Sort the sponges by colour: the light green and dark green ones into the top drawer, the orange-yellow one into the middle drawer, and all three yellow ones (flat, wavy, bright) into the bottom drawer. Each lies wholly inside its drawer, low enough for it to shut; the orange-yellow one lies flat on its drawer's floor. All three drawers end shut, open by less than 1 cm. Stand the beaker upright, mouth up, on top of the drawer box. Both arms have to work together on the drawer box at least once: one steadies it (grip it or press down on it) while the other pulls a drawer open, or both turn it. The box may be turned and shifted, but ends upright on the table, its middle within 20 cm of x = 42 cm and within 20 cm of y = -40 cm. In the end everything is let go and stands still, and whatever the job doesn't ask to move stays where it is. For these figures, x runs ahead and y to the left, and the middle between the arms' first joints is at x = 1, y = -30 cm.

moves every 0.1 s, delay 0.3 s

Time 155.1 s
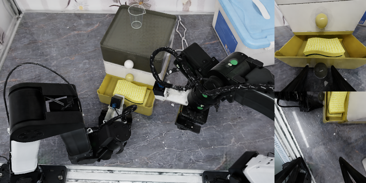C559 R531657326481597513532493594093 L486689348524535591596505473057

R507504490495498499500 L514492530503504496500
R505505491495498499500 L513493528502504496500
R503505492495499499500 L512493525502503496500
R502505492495499499500 L510495519502503497500
R501506492495499499500 L509498516502503497500
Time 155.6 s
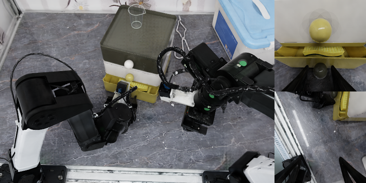C559 R535656325481597513532493595093 L490689361525535590596504472057

R501505492495499499500 L507499512502503498500
R501505492495499499500 L505499509502502497500
R501505493495499499500 L504497506503501497500
R501504495496500499500 L503495504503501496500
R500503498 L501493501504501495500
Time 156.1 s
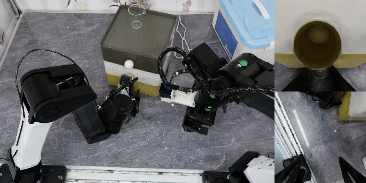C559 R535656324482598512531494595093 L492690367527536589595503470057

R500502499 L500492497503501495500
L497490490503501495500
L494489483503501496500
L493486479503500496500
L495482477504500496500
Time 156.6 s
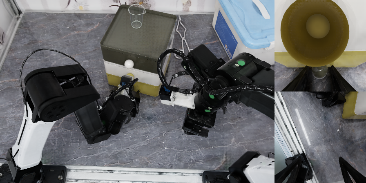C559 R535657322482598508530498595093 L492692367527536589595504470057

L494482476504499495500
L492482477504498494500
L493474481504498493521
L495467485504497493521
L497464489504497493511
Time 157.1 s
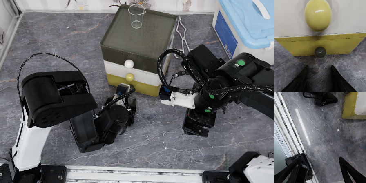C559 R535657322482598508530498595093 L489692358528537588594506467057

L497470490503497494500
L494481490501497497500
L492487491
L493488493
L494487494501498498500
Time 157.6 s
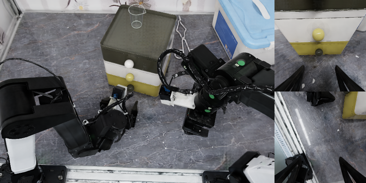C559 R535657322482598508531498595093 L488683352530533590595502468078

L495487494502499497500
L495486493502499497500
L495487494502499497500
L496488497502498497500
L497491498502498496500
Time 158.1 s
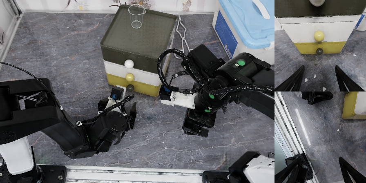C559 R535657322482598508531498595093 L487680350529534590595504468078

L497493499501498496500
L498492499501499496500
L498492499502499496500
L499492499502499496500
L500494500502499497500
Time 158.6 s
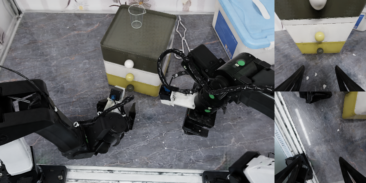C559 R535657322482598508531498595093 L487679349528534590595504469078

L501494501501500497500
L501495501
L501497500
hold
hold
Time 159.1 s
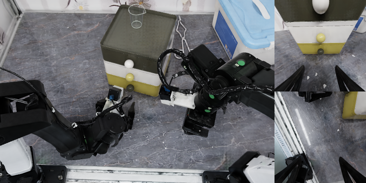C559 R535657322482598508531498595093 L486678348528533590595503469078

hold
hold
hold
hold
hold
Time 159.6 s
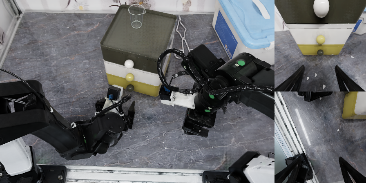C559 R535657322482598508531498595093 L486677348529532590595501470078

hold
hold
hold
hold
hold
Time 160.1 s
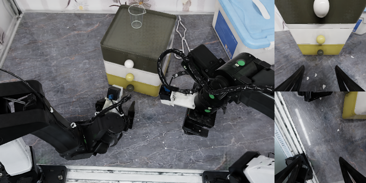C559 R535657322482598508531498595093 L486677348529532590595501470078

hold
hold
hold
hold
hold
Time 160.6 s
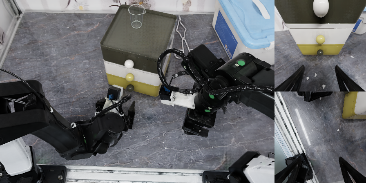C559 R535657322482598508531498595093 L486677348529532590595501469078

done
